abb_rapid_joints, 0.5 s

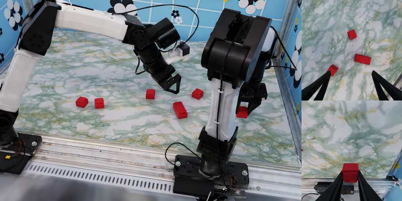R joints -23 80 51 -62 0 -24, 199 -391 78, 0 0 -100, 0 -100 0, 30. L joints -61 122 101 -41 -5 -9, 265 -149 106, 30 -37 -88, -78 -63 0, 92. Camera -537 -229 687, 76 13 -63, 17 -98 0
T_ROB_R: MoveAbsJ [-23.4,79.8,51.3,-61.7,0.2,-24.0], vmax, fine, tool0;
T_ROB_R: g_MoveTo 30.3;
T_ROB_L: MoveAbsJ [-61.2,121.8,101.2,-40.8,-5.0,-9.0], vmax, fine, tool0;
T_ROB_L: g_MoveTo 92.4;

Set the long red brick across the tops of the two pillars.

T_ROB_R: g_MoveTo 0.0;
T_ROB_L: MoveAbsJ [-63.5,134.6,122.5,-56.8,-1.7,-4.0], vmax, fine, tool0;
